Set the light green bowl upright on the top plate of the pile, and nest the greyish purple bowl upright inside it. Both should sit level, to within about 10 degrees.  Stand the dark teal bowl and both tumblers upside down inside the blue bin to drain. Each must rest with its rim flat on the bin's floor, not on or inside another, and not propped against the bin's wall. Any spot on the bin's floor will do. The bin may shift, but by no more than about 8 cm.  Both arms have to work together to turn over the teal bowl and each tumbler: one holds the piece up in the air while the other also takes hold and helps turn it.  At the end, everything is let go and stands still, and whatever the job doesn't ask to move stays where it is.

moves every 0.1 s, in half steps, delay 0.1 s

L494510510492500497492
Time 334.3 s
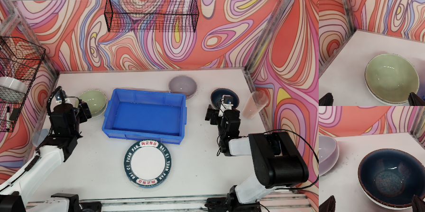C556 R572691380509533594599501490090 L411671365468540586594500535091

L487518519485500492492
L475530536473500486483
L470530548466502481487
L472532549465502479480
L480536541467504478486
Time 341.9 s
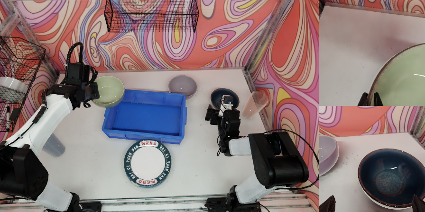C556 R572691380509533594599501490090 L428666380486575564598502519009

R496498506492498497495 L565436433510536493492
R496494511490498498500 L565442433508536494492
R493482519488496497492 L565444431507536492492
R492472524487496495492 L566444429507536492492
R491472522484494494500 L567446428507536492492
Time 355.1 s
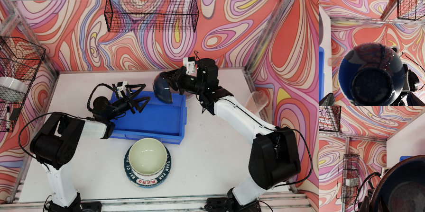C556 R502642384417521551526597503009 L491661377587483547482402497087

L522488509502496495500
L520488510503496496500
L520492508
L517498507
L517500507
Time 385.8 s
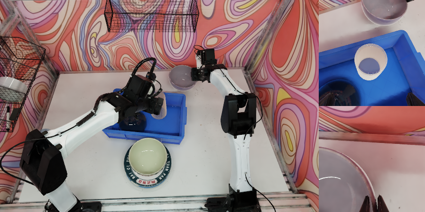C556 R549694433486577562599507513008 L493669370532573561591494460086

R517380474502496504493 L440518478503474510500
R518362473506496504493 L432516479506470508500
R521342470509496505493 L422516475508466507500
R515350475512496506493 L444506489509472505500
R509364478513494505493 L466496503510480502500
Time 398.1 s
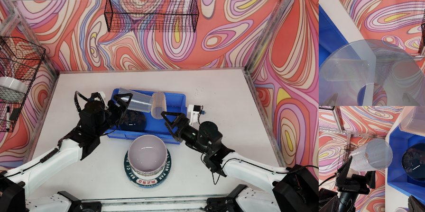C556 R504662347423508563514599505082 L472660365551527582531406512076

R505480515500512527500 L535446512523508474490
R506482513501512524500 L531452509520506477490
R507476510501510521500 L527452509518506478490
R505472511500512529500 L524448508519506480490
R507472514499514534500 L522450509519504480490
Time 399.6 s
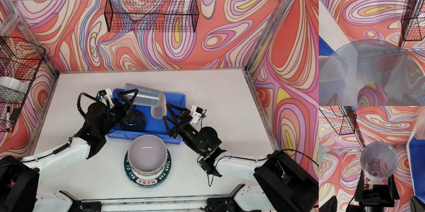C556 R506656352432489573485599501086 L480655367559509580515401501076

L502482504
R500504500 L500486504
R498504501 L500492504
L499496503
hold
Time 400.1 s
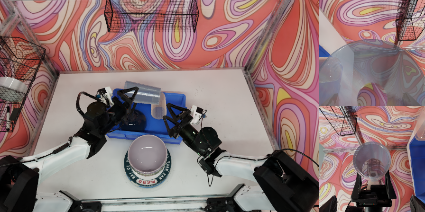C556 R506656352432489573485599501086 L480652367560506580513401497076

hold
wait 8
R490496516
R479492530501498497500
R463484553
R455476568
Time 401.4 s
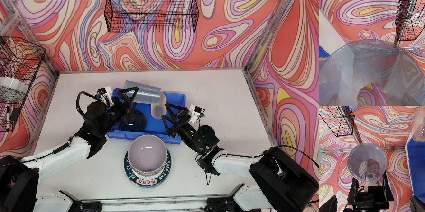C556 R504657354432490573486599500086 L480652367560506580513401497076

R462482556
R468490553
R468492553499500494500
R471492550
R480496541
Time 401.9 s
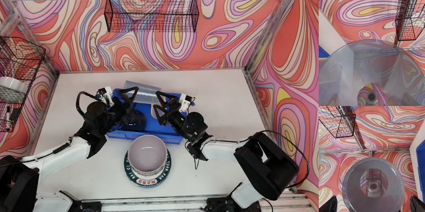C556 R496654365432489572485599501086 L480652367560506580513401497076

R492502521497500495496
R498504514
R501502511
R500498509
R500496509
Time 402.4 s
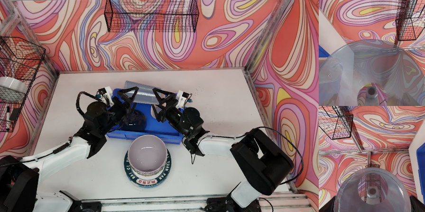C556 R494654368431491572486599500083 L480652367560506580513401497076

R500494509
R502496508502500499460
R501500506501500497460
R501498502502500499460
R501498502502500499460
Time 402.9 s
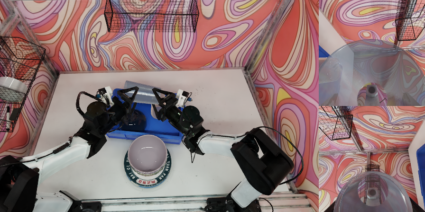C556 R494654369431491572487599500070 L480652367560506580513401497076

R501498502502500499460
R501496502500502491490 L500504500497500493490
R501494502501502484490 L500506500498500486490
R502490499500502471490 L502508499496500473490
R505486496499502461490 L503508496495502462490
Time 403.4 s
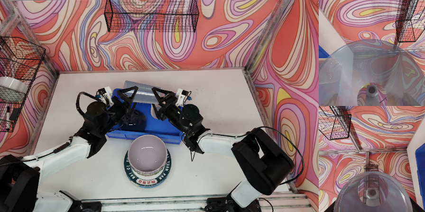C556 R493654370430494571490599498070 L480652368559505581510401498076

R503484492499502452490 L504508494495502453490
R501482493498500450490 L504508494495502452490
R501486493498500454490 L504508494496502455490
R503488492498502459490 L505506491496504460490
R506492490500502471490 L504504489498504472515
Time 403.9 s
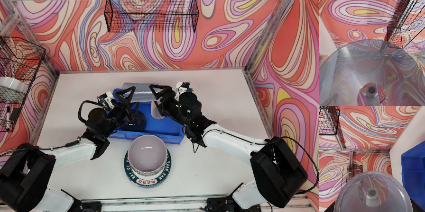C556 R493651371431514571516599496070 L480654369558492581485401501076

R506494488500502482490 L503500488499504485515
R507494488502502490490 L503498488500502491514
R504486489 L504498489499502494500
R505484491 L502496490501502493500
R505484491 L502496490502502495500
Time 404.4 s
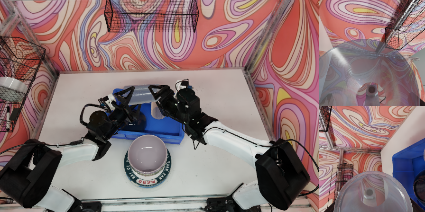C556 R493653370433522571526596495070 L480655369558489581478402503090

R504482494 L486498471
R503484496 L469502453
R504488498505498497490 L451504435501502502500
R503492496508494494490 L444492429505502506500
R502494495508492489490 L440488431507502510500
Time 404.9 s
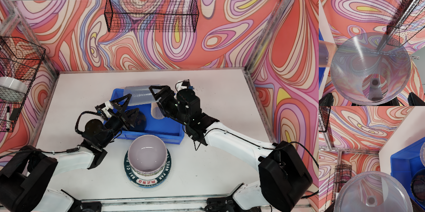C556 R494653369434523572528596495070 L476657360559489580477403503090

R509492491509486478490 L445498446506504526500
R514490487511480468490 L453514458503506543500
R521480483515476462490 L463522473500508555500
R524476482515472457490 L470536479496510562500
R527482478513472454490 L475546485492510566500
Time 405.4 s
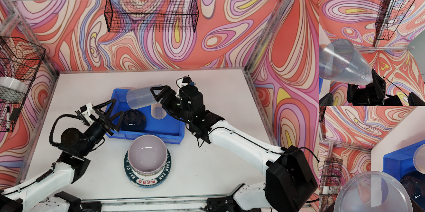C556 R497651368434531569545589503070 L465649350560487579490401491090

R526488476511470453490 L478538486494512565500
R527496474510470451490 L477528484495512564500
R526502472509470449490 L473526482497512563500
R525506473507470450490 L472528478497512563500
R525510473507470450490 L469528477497512563500
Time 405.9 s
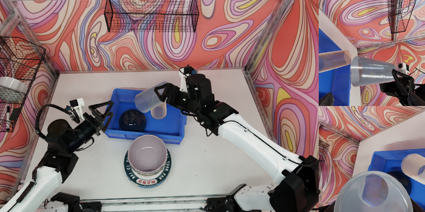C556 R503646365436544563567571519070 L459649349564506577524404487090

R524516475507470450490 L470526474497512563500
R523522478507472450490 L469524473496512562500
R518532482507472450490 L468522471496512562500
R517540490507474450490 L466520470498512561500
R513554494506476448490 L465520468498512561500
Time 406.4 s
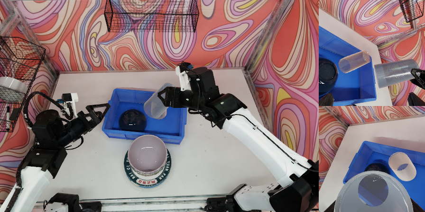C556 R507645361441557557580547536070 L452648347561525576555419482090

R510566497505476446490 L464518466498514561500
R506568499504478449490 L466516465499512558500
R504562498503480456490 L467516469498510552500
R503552501502482463490 L471520472495508545500
R502538504499488476490 L475520476493506532500
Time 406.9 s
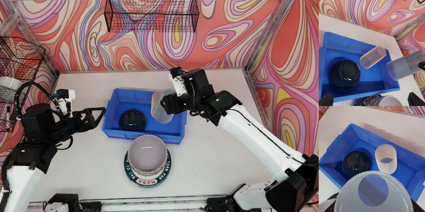C556 R510653360453569554585519549070 L447647344555539574577441475090

R497534504499490480490 L482518480492502521500
R496534502499490480490 L488520484491502513500
R495536503499490480490 L491516486491500509500
R496540502499490479490 L492512488492500506500
R497538504498492481490 L493508490493498503500
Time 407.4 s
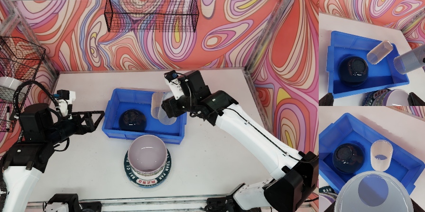C556 R510656360458573554583506556070 L445649342552544573582449473090

R496532502498494486490 L494506492493498503500
R495528503496498491490 L495504494
R495526503493500495490 L497504495
R495526503492500497490 L498504496
R495526503492500497490
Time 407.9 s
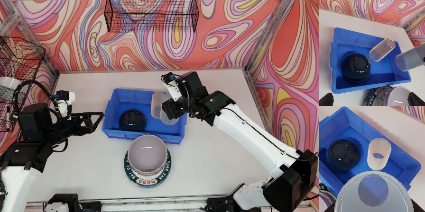C556 R511657360462574555581499558070 L444650341551548572583450475090

R494524501492500497490
R494520501493500499490
R496512500
R497502499
hold
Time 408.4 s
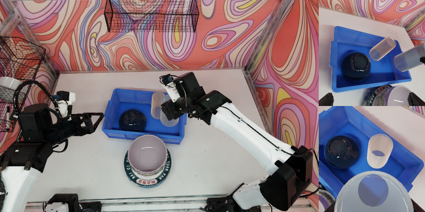C556 R510660360463577553581499558070 L444650341551548571583450475090

hold
R492516497
R485534496
R480564494
R480590496
R485576501
R488572508504502505490
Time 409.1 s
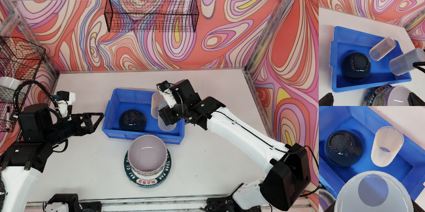C556 R508669358463578550580500559070 L444650341551548571583450475090

R491570513507504505490
R495558509507504505490
R495550509506504504490
R494538512507502505490
R496536511506502504490
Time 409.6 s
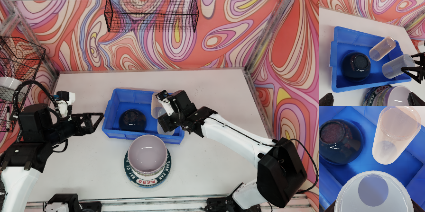C556 R507681358462577551581501559070 L444650341551548572583450475090

R499540507
R502534504
R504528503
R504524503
R503522501
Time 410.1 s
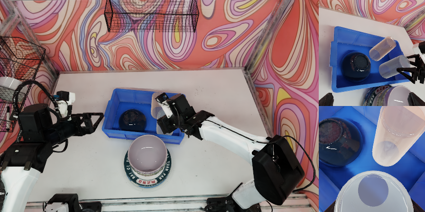C556 R506685359461576552581501559070 L444650341551548572583450475090

R504520500502502499517
R506520499502502499517
R506518499499502498516
R509522496
R510524493
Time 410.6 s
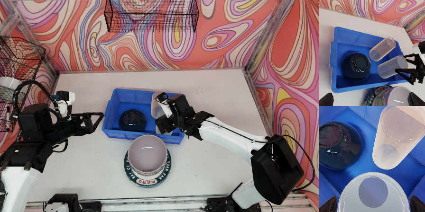C556 R505685360460575553581501559086 L444650341551548572583450475090

R510522493
R507516497
R511488490
R516462481
R529428464
